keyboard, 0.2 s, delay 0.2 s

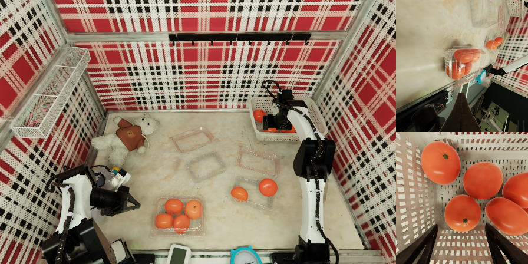R 370 811 697, 1 93 37, 100 0 -2, 83. L -214 736 277, 69 72 8, 71 -69 9, 0. Camera 890, 0 77 64, 100 0 0

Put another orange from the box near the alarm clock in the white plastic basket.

R> a13 r26 s32 k1 q3 j1 z5
